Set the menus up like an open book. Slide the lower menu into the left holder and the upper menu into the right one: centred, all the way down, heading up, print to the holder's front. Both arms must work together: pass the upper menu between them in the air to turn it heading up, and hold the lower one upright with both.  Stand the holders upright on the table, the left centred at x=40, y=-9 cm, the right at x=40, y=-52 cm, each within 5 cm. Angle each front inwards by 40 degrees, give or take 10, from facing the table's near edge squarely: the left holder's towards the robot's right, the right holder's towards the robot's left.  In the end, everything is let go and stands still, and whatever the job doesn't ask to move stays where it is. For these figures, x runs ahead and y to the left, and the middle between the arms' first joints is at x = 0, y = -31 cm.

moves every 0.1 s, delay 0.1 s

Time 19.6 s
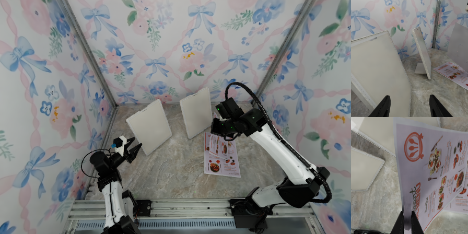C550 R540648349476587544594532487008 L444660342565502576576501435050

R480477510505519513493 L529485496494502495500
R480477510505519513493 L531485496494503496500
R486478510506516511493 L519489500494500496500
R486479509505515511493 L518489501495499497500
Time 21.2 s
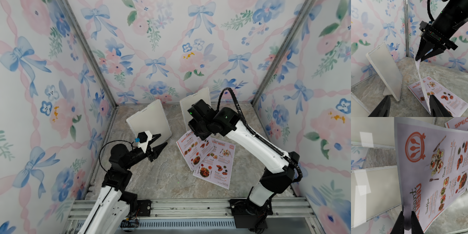C550 R515646350475583550557554438008 L479641333581499558558501419050

R489485504502513509493 L497500505497497499500
R492487504502512507493 L497500505498497499500
R493486503503511507493 L498500504498497500500
R495485503503508506493 L498500503
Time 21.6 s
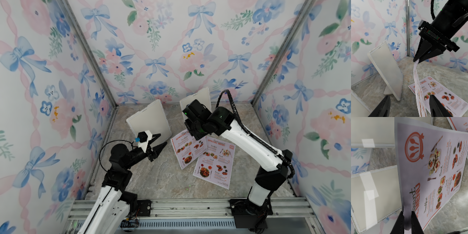C550 R511646350475583550548555432008 L479641334581500559559501419050

R496486503503508505493
R495486504503508505493
R494486504504507505493
R496487503504506504493
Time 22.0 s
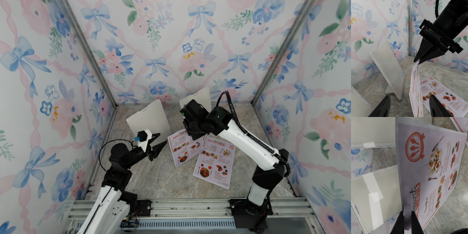C550 R508645350475583550541556428008 L478641334579500561561500421050

R497487503504506504493
R498486504504505504493
R499486504505504503493
R500486504505503502493
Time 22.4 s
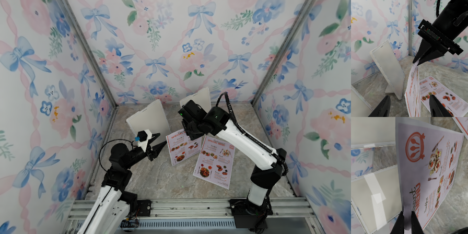C550 R507646350475583550537556426008 L478641335579501561561499421050

R501486503505502502493
R501486503505502502493
R501486503505502502493
R500487503505502502493
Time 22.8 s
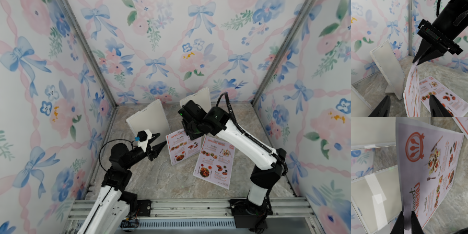C550 R507645351476582551536557426008 L478641335579501561561499421050

R501490502503501501493
R501494502
R501497501
hold
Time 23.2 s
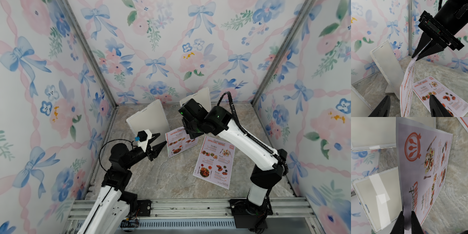C550 R507642351475580555534560428008 L478641335579501561561499421050

R501503500
R501503500
R500503500
R500503500
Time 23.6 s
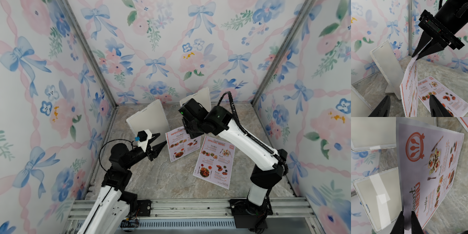C550 R507641351475580555534560428008 L478641335579501561561499421050

R500502500
R499502500
R499502500
hold
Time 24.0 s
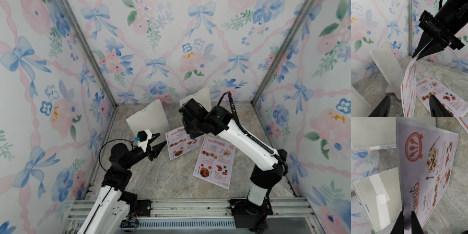C550 R507642351475580554534560428008 L478641335579501561561499421050

hold
hold
hold
hold
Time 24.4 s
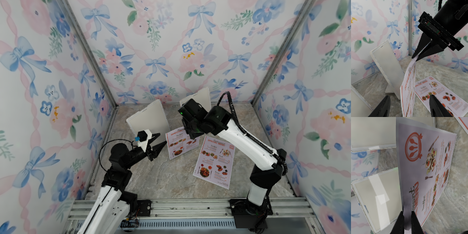C550 R507642351476580554535559427008 L478641335579501561561499421050

hold
hold
hold
L501502502500502500500
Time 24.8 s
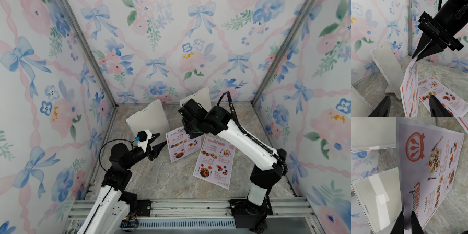C550 R507642351476580554535559427008 L478641335579501561561499421050

L502503505500504500500
L504507511500508500500
L505508515501512499500
L509506515503513499492
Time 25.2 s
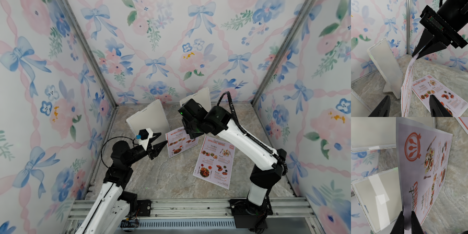C550 R507642351476580554535559427008 L479643337582503558558497418050

L513502511504514499492
L517495506506512498490
L516490504507509498494
L514484501508506498500
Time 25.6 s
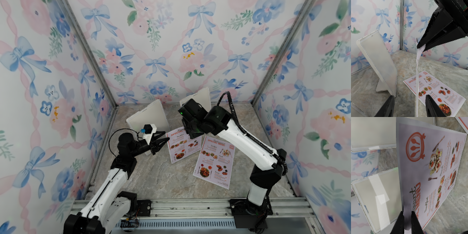C550 R507642351476580554535559427008 L483650344587506548549492413039

L511482501508504498495
L509486502506502499495
L508489504505501499500
L507491505504501499500
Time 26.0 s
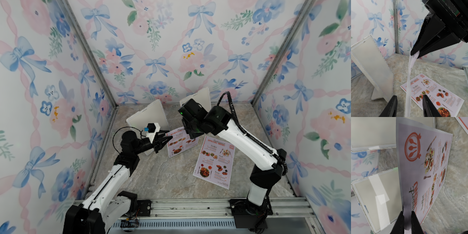C550 R507642351476580554535559427008 L487648344590503544544495410033

L504492505504500499500
L504491505504500499500
L505491505504500499500
L503491505504499499500
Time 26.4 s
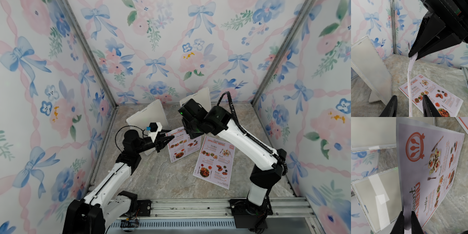C550 R507642351476580554535559427008 L489648345591503541541496409032

L501491504503498499500
L499491503503498499500
L499491503503498500500
L499492503503498500468
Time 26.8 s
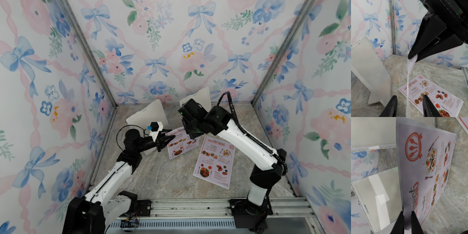C550 R507642351475580554535559427008 L490648345591503541541496409032

L499492503503498500468
L499496502502499500488
L499496501502499500493
L499496501502499500493
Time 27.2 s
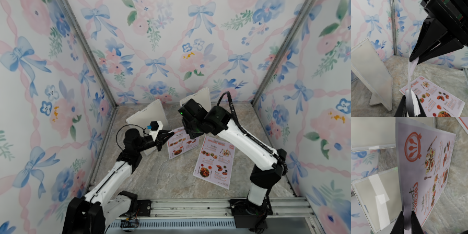C550 R507642351475580554535559427008 L490647346591502542542497409008

L499497500502499500493
L499497500
L500498500
L500498499
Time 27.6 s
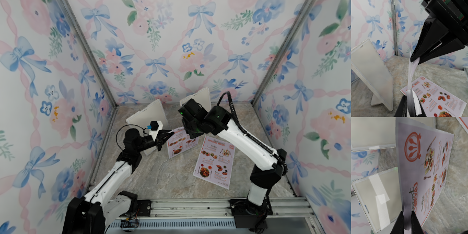C550 R507642351475580554534560427008 L490646346590502543543497410008

L500498499
L500498499
L500498499
hold
hold
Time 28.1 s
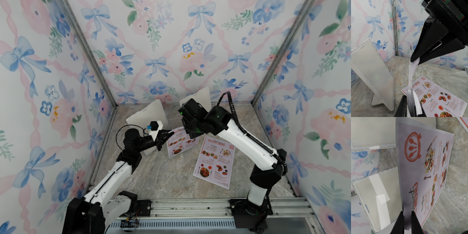C550 R507642351475580554534560427008 L490646346590502543543498410008

hold
hold
hold
hold
R501501500500500500521
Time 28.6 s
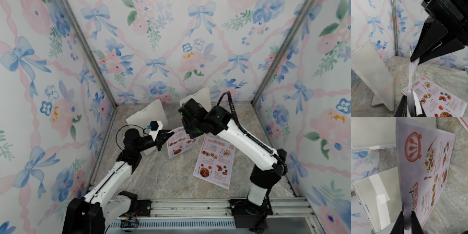C550 R507642351475580554534560428008 L490646346590502543543498410008

R501501500500500500521
R501501500500500500515
L501503500
L501503500
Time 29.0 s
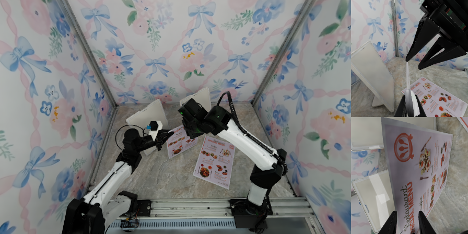C550 R506642351475580554534560428027 L490645346590501543543499410008

L500503500
L501502500
L500502500
R502498497 L500502501
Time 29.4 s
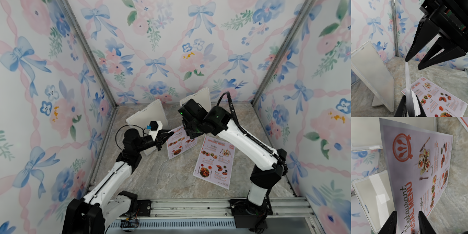C550 R506642351475580554534560428027 L490645346590501543543499410008

R502496496 L500502501
R509493488499499499500 L500502501
R515491481499498499500
R524492471497496497500
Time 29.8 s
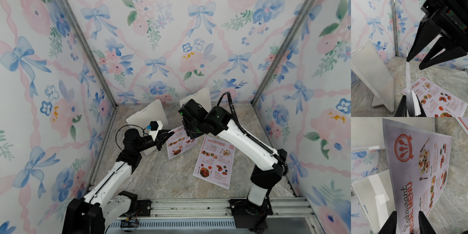C550 R507642350476581554535559427027 L490645346590501543543499410008

R531495465497494496500 L500502501
R528497470497494497500 L500503500
R528506474496493496500 L500504500
R527513478496492496500 L500504500
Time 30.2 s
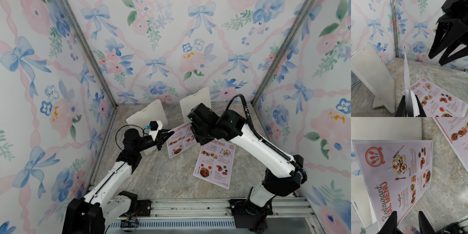C550 R517642341476584549541555427027 L490645346590500543543500410008

R527518481495491495500 L500504500
R527520485496490496500 L500502500498501500493
R526520491497490497500 L500500500
R526523492496489497500 L500498501498502500493
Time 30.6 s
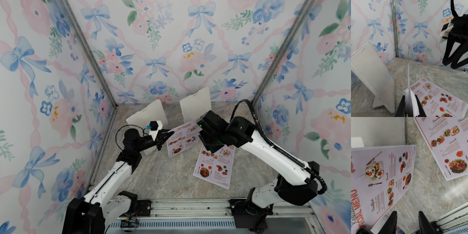C550 R527650334479589541551546427027 L490645346590500543543500410008

R514513496498492499500 L500497500
R513513496498491499500 L500492501499503500493
R515517496498490498500 L501489500499504500493
R524524494497490497500 L501486500499505500493
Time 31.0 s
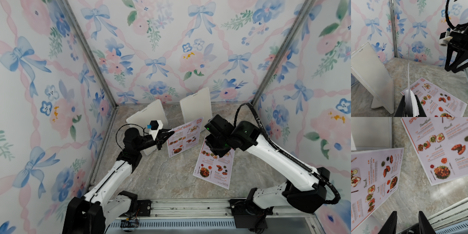C550 R535658331480592534559539429027 L490644346591500541541499409008

R517514496499492499500 L500490500498504500493
R515514496499491499500 L500488500498505500493
R515517496498490498500 L500485501497506501493
R522526493496489496500 L500480502497507501493
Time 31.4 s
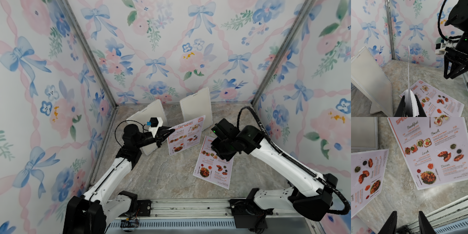C550 R543665328482594527566532432027 L491640347593500537537500407008

R515517496498492498500 L500485500498506500493
R514516495499491498500 L500487499497507500493
R514519494499490498500 L501486499496508501493
R520527491497489496500 L501478501497509501493
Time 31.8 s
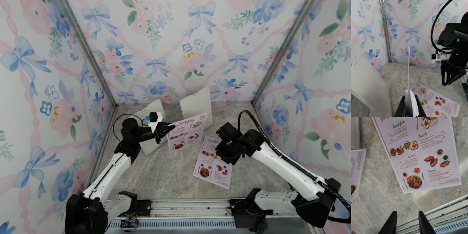C550 R549673326484596521572526436027 L491634347595499532532501405008

R514518494498492498500 L500483499497507500493
R512518494498491498500 L500486498497507500493
R512521493498491498500 L500487499495508501493
R518529489497490496500 L500479501496509501493
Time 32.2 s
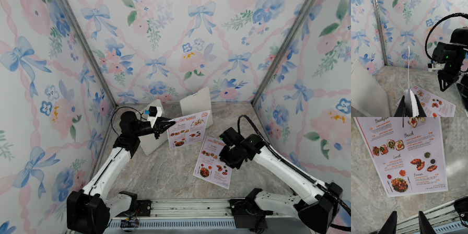C550 R556682322488598514579519442027 L492627348597499525525501403008

R512520494498492497500 L499484500496507501493
R512519495498492497500 L499485498496507501493
R513521495499491497500 L500486498495508501493
R519530490497490496500 L500480501496508501493
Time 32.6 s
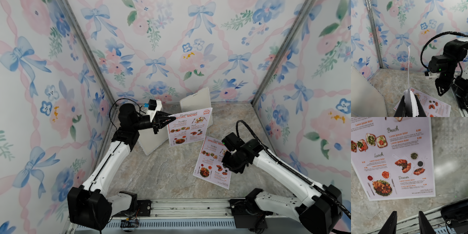C550 R560690318491599509584512447027 L493621349598499519519502402008

R513520493498492497500 L499486500496506500493
R510518496499492498500 L499488499496507501493
R508517499500493498500 L499489499495507501493
R510520497499494497500 L499486501495507501493
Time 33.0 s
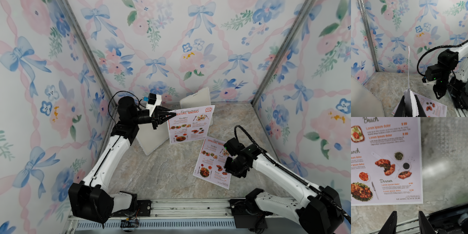C550 R566700314495600503589506455027 L493614349599499511511502401008

R509517498499495497500 L499488500496506501493
R506509502500496498500 L498494499495504501493
R505508503501497498500 L498496499495503501493
R504508503501498498500 L498496500495503500493
